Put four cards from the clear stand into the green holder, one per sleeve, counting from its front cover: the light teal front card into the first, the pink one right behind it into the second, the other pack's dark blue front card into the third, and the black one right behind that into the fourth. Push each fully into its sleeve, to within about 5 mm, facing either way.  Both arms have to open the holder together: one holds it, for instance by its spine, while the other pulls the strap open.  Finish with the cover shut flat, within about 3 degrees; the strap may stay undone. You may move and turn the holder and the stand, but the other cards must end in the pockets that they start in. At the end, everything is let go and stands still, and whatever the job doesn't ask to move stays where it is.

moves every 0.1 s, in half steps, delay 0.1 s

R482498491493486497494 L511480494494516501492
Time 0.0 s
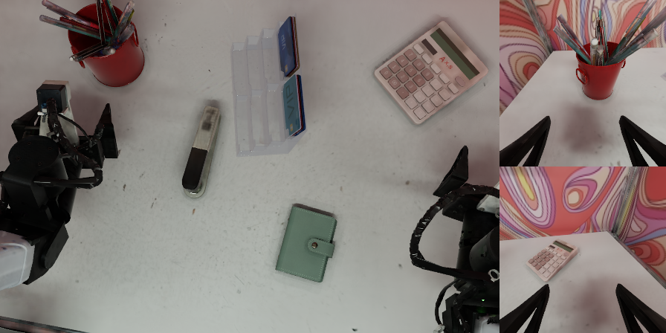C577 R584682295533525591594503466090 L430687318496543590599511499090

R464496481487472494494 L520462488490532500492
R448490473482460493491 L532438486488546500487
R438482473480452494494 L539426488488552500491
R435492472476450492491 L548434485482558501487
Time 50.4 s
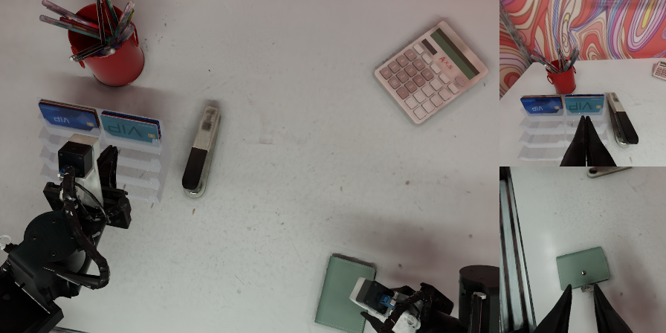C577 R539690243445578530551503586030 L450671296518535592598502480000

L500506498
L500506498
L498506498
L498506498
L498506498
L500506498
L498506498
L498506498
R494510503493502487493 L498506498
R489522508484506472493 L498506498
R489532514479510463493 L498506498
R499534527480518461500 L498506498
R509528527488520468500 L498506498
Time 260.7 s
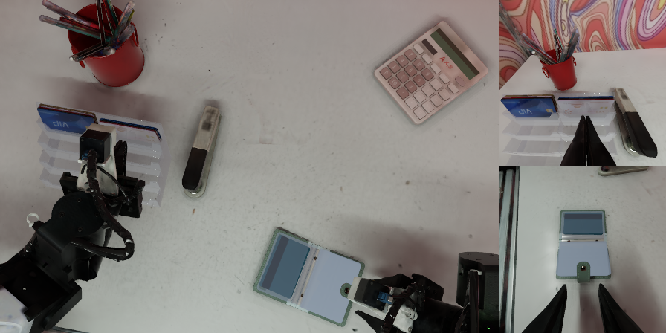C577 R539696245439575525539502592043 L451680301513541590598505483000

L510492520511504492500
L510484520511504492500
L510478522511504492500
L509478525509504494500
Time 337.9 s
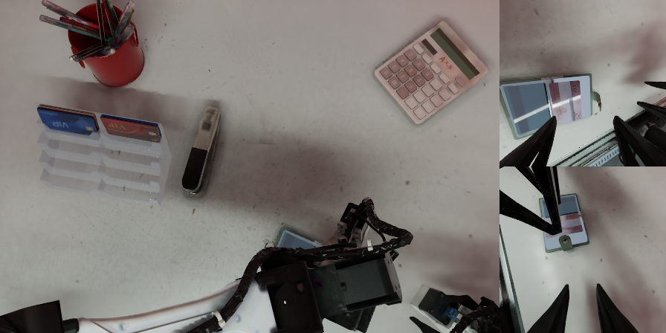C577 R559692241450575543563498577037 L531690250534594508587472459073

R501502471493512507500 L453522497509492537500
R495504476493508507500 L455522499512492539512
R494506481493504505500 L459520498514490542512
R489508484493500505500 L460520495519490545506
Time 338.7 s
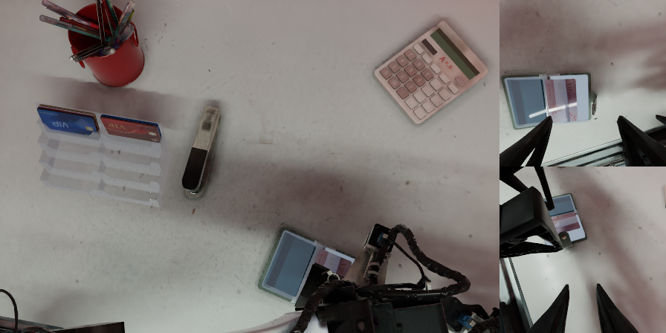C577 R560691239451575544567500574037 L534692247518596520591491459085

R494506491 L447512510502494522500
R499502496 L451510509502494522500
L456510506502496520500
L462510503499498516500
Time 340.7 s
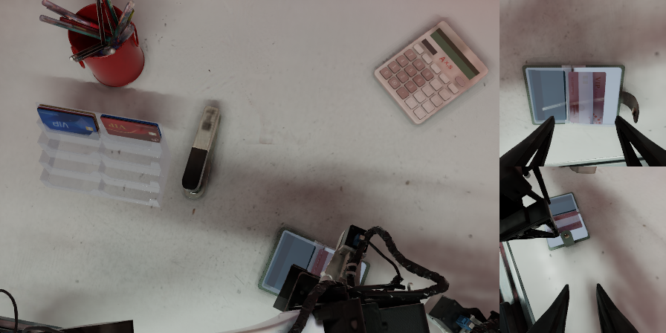C577 R559692238450575544567502574037 L523700248504597523592505462078

L535488493512500475500
L531488492510500478500
L523488493507500482500
L519492492506500487500
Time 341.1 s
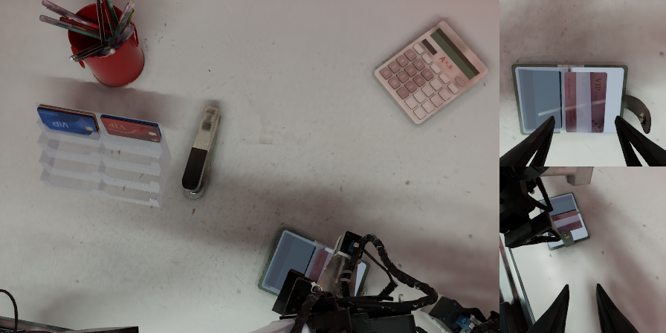C577 R559692238450575544567502574037 L525702248509596528593502462078

L515498493502500489500
L513498493502500491500
L511502492501500494500
L509506492
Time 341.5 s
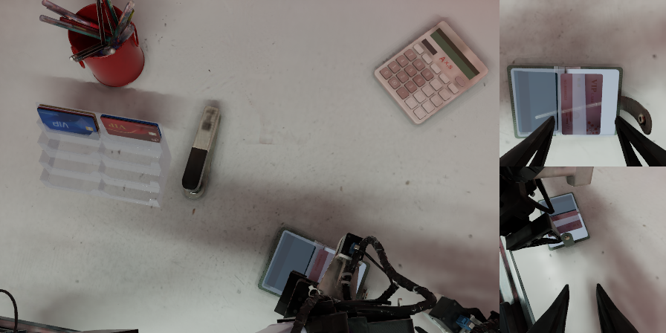C577 R559692238450575544567502574037 L526703248512595529593500463078

L505506493
L505504493
L502504491
L502504491
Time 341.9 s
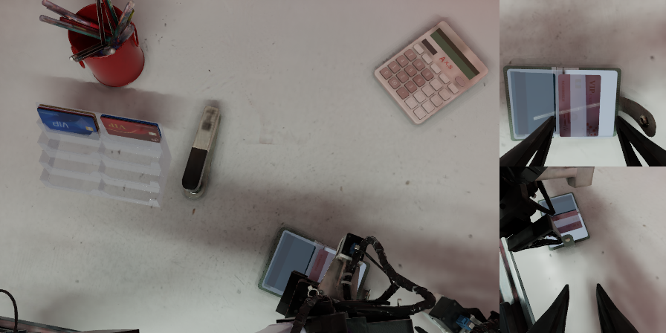C577 R559692238450575544567502574037 L526703248513595530593499463078

L502504491
L503504493
L503504493
L501502494
L501500496
L501500496
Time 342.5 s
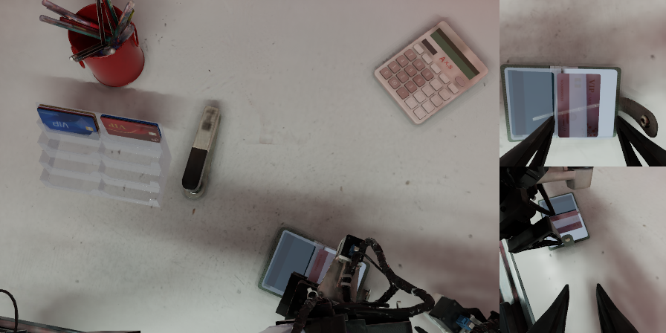C577 R559692238450575544567502574037 L527704247514594530593498463078

L501498496
hold
hold
hold
hold
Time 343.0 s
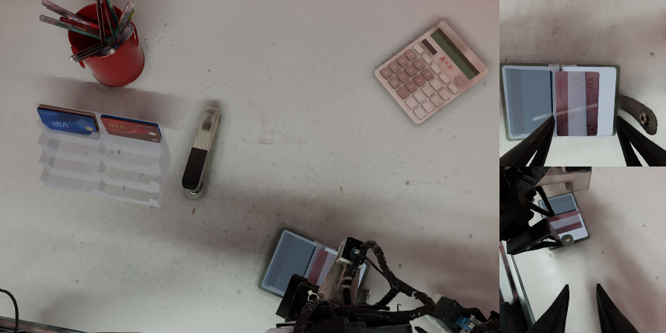C577 R559692238450575544567502574037 L527704247514594530593498462078

L500498502500500498494
L500498502500500498494
L500498502500500498494
L500496502500500498495
L502496502500500500493
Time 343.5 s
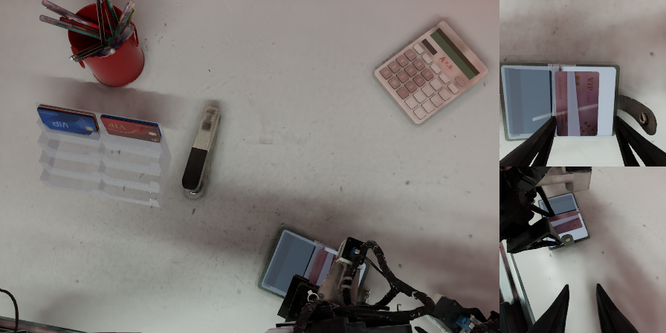C577 R559692238450575544567502574037 L527704247514594530593498462073

L502496500500500500495
L502496500500500500493
L504496499500500500493
L504496499500500500493
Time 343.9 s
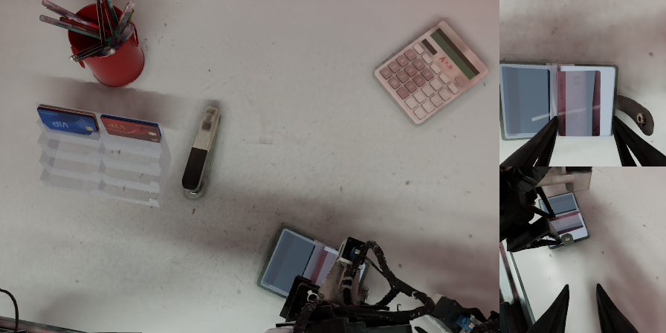C577 R559692238450575544567502574037 L527704246514594530593498462068

L506496499500500500493
L506496499500500500492
L506496499
L508496498500500500490
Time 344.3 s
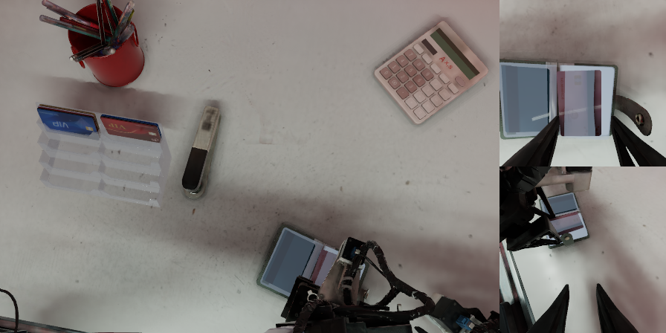C577 R559692238450575544567502574037 L527704246514594530593498462065

L508496498
L510496498
L508496498500500500491
L506498499500500500490
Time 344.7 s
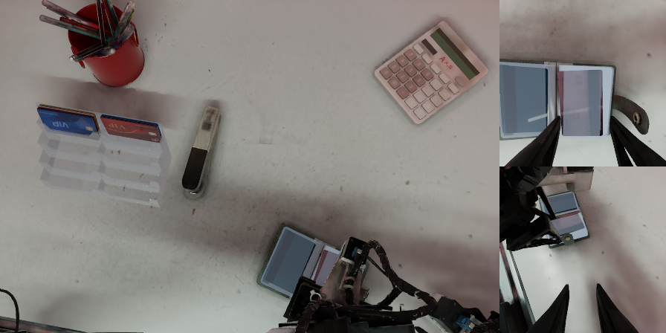C577 R559692238450575544567502574037 L528703246514594530593498462061

L506498497500500500491
L504498497
L504498497
hold
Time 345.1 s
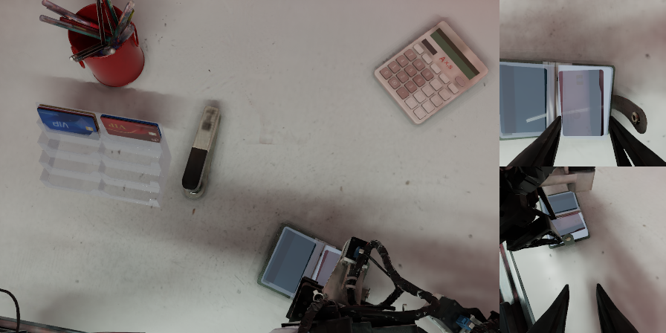C577 R559692238450575544567502574037 L528703246514595530593498463059

L502500500500500498490
hold
hold
hold
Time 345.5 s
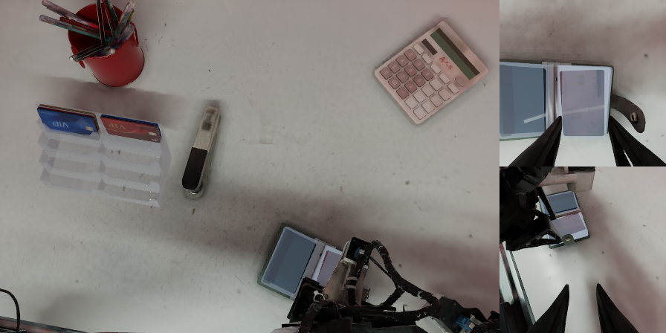C577 R559692238450575544567502574037 L528703246514595530593498463057

hold
hold
L500500500500500500504
hold
hold
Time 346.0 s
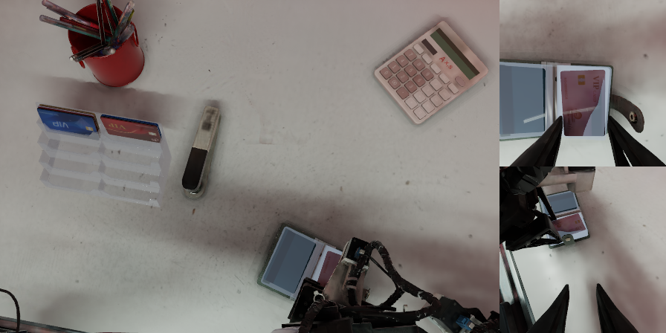C577 R559692238450575544567502574037 L528703246514594530593498463056

L500496500495500487490
L498492500491500475490
L498484500485500462490
L499480496480502459490
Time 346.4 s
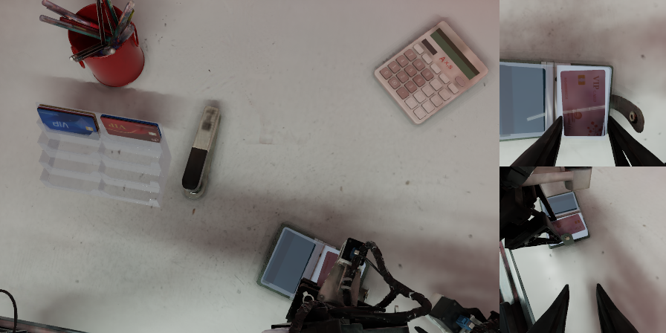C577 R559692238450575544567502574037 L528703246521593529592491463056

L500480498479504457490
L500478498479504457490
L502476500481504457490
L502476500481504457490
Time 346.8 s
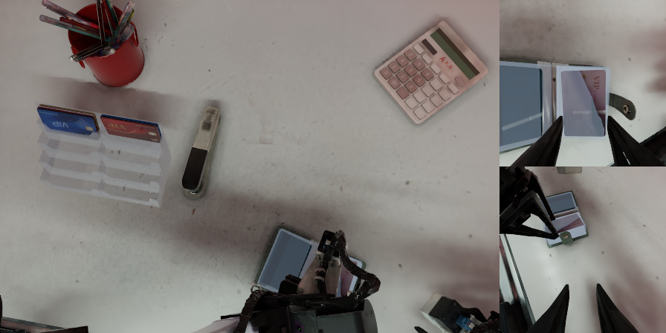C577 R559692238450575544567502574037 L527702246540589521588468465055

R483500507505486507500 L502474500481504455490
R469500516511474514500 L502474500481504453490
R456500523516464521506 L500474500481504453490
R451498530521460522506 L500474500481502453490
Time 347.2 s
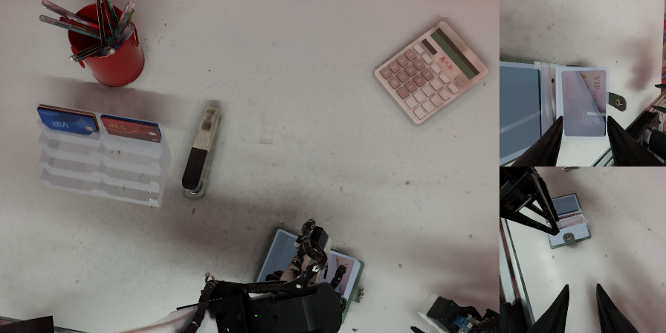C577 R557693238444572540563505578038 L525700247558580513579448468055

R452496534524466520505 L502476500481502455490
R454492537525472515500 L502478500484502458490
R462490534525480512500 L502480500487502466490
R469494528518486511500 L504482501488502470490
